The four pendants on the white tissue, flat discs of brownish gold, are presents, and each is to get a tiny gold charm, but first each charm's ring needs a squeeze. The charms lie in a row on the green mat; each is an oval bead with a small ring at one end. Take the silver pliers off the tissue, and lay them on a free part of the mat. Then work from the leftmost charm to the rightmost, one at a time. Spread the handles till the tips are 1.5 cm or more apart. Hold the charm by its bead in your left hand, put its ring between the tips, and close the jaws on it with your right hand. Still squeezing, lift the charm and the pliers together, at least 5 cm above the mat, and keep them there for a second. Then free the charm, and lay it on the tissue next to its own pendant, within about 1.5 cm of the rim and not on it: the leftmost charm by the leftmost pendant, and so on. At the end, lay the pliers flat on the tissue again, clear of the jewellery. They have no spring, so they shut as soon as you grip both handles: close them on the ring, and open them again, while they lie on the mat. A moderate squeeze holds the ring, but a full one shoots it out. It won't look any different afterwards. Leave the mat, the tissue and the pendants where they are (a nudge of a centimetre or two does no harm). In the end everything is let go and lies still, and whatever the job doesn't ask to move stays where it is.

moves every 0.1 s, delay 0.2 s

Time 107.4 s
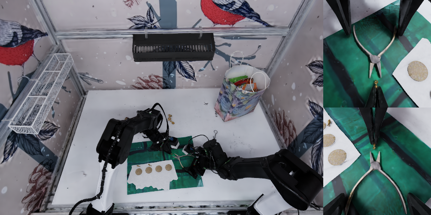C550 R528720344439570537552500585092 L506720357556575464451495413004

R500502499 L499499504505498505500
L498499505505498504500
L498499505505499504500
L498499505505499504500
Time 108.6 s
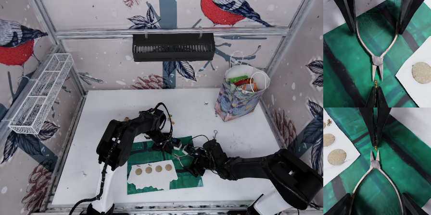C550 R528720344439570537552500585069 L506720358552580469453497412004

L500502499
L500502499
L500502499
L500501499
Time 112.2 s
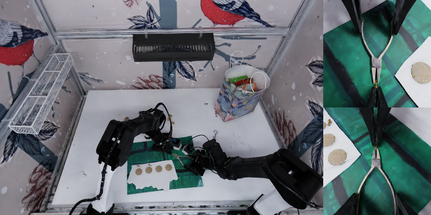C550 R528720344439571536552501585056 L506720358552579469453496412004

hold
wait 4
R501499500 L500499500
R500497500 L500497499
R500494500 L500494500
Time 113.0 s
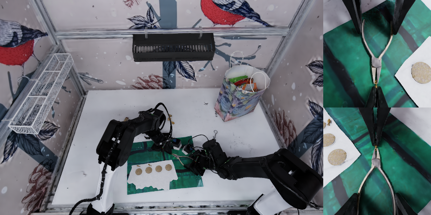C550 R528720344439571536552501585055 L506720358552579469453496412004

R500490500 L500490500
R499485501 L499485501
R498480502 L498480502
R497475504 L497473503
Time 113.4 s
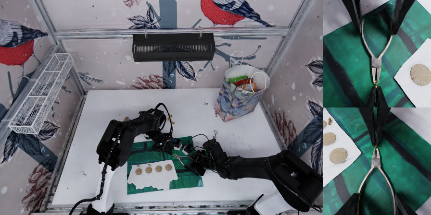C550 R529719343441573535552502585055 L507719357553578467452496412004

R497472504 L497468503
R496472503 L496465503
R496472503 L496462503503500500500
R497476503 L496462502504500500500
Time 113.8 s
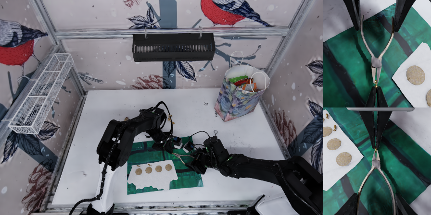C550 R529712343441573535552501585055 L507716357552578466453493412004

R497479503 L496464502504500500500
R496484503 L497469502504500500500
R496487503 L496472502504500500500
R496491503 L496476502505500500500
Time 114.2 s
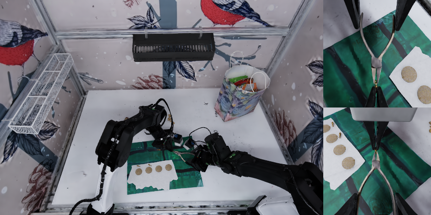C550 R529707343441573535552501585055 L507710357552578465453493412004

R496492503502500502500 L496477502505500500500
R496493503502500503500 L496478503505500500500
R496493503502500503500 L496478503505500500500
R496493504502500503500 L497478504505500499500
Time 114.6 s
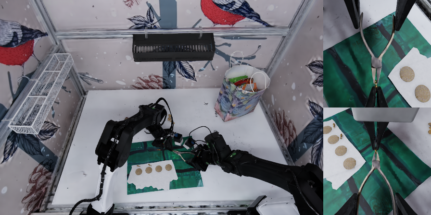C550 R529706343441573535552501585055 L507710357552578465453492412004

R497493504502500502500 L497478503505500499500
R497494503 L498480503505500499500
R497496503 L499485502504500499500
R498497502 L500492501
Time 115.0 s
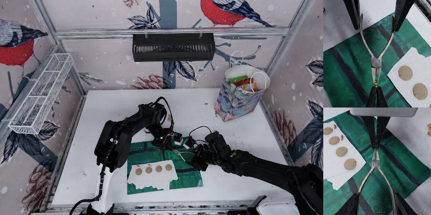C550 R529705343440572535552501585055 L506705357551579468452495412004

R498498502
R498499502 L502502500
R498499502 L502502500
R498498502 L502502500
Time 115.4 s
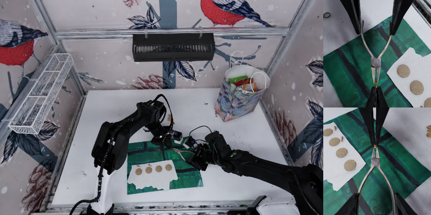C550 R528705344440572536552501585055 L506704357552580469452496412004

R498499502 L501502501
R499499502 L501502501
R499499502 L501502501
R499499501 L501502501
R499499501 L501502500
R499499501 L502502500
R499499501 L502502500
L501502500
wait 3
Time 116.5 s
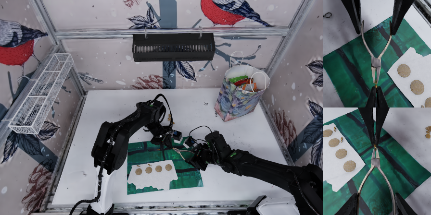C550 R528705344440571537552500585055 L506704358552580469453497412004

hold
R499502499 L501504500
R499505499 L501507500
R500511500 L501513500
R501516499 L502519499
R502522497 L503525498
R503526496 L504529497
R503520496 L505523497
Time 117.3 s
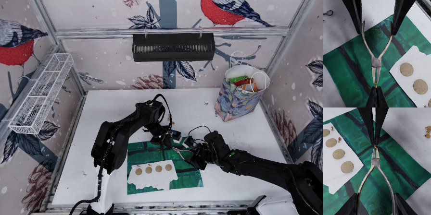C550 R528707345440571537553500585055 L505706359553580470453498412004

R503519495 L505522497
R503517495 L505519497
R503517495 L504520496
R503517495 L504519496
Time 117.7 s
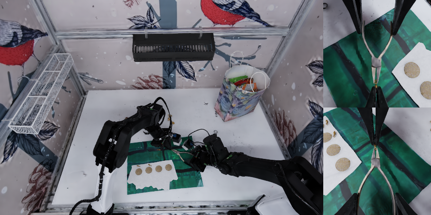C550 R528712345440571537553500585055 L506712359553580470453498412004

R503515494 L504518495
R503515494 L504517495
R503512493 L504515495
R503512493 L504514494
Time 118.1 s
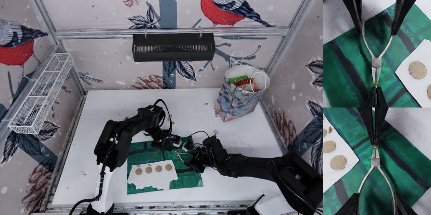C550 R528716345441571537553500585055 L506715360553580471453499412004

R503511493 L504514494
R502511493 L503513494
R502510493 L503512494
R502508493 L503510494
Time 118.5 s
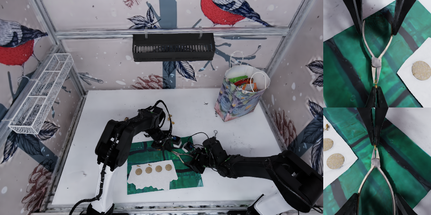C550 R528718346441571538553500585055 L506717360553580471453499412004

R503506493 L503509493
R503505493 L503508493497501501500
R503505493 L503508493497501501500
R502505493 L502507493
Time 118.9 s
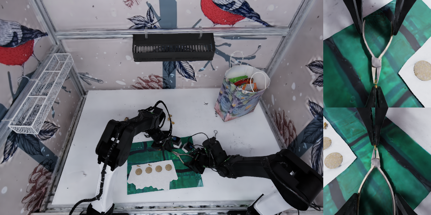C550 R528719346441571538554500584055 L506718360553580471453499412004

R500502495 L501504495
R499500497 L500502498
R499499498
R499499499
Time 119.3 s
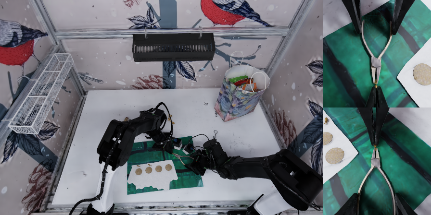C550 R529720344441572537553500585055 L507719358552579469452497412004

hold
hold
hold
hold
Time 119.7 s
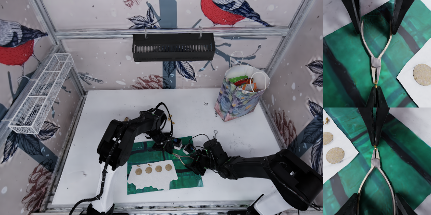C550 R529720344440571536552501585055 L507720358552579469453497412004

R500500500500500501506
R499500500500500501506
hold
R505506497498502497500 L497500502
R507509497497502496500 L496500503
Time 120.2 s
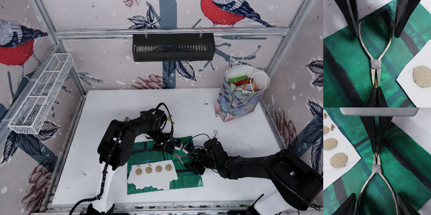C550 R527718345436568537550501586060 L508720357553578467452496412004

R507509497497502496500 L497500503
R507509497497502496512 L497500503
R506508498498502496512 L497500502
R505500498498502497507 L498500502
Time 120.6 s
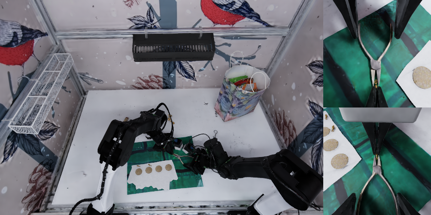C550 R528718344437569536551501586066 L508720357553578467452496412004

R503492499 L498500502
R501483499 L498499502
R499475502 L497497502
R496474505 L495494503
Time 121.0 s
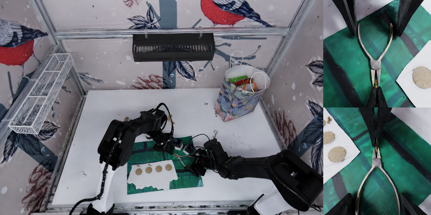C550 R530719343440572535552502586072 L508720357553578467452496412004

R496478505 L494491504
R497485503 L493488505
R497488503 L493484505
R496489504502500502460 L493478502
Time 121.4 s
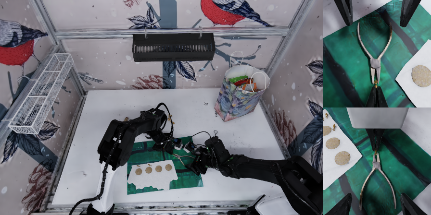C550 R530715343441573535552501586072 L507719358552579467453495412004

R495488506503500502460 L493471499
R495487506503500503467 L486469490502499500500
R495487506503500503488 L479467483504497500500
R495488506503500503494 L472473474505495501500
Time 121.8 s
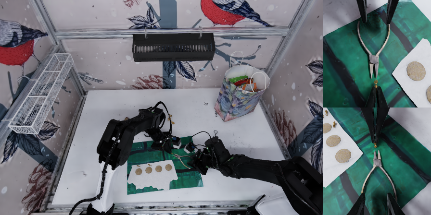C550 R530715343441573534552502585028 L505716357551579466453493412004

R496492504 L470483473504494501500
R498496502 L475492478504494501500
R499498500 L483496488504495501500
L487500493505495501500
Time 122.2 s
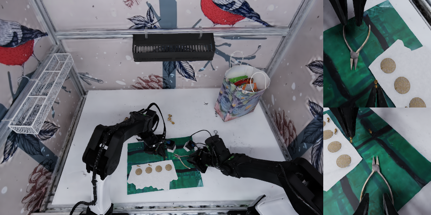C550 R529712344440571536552500585022 L496710347551580469457493410004

L490501496505494500500
L491502496505494500500
L492501498505494499500
L496498502505495499500
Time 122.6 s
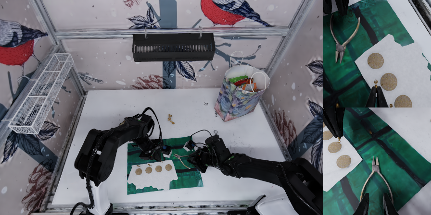C550 R529712344440571536552501585022 L492713343551581472461492408004

L498498504504496499500
L500500506504496499500
L500502504504496499500
L499505503503495499500
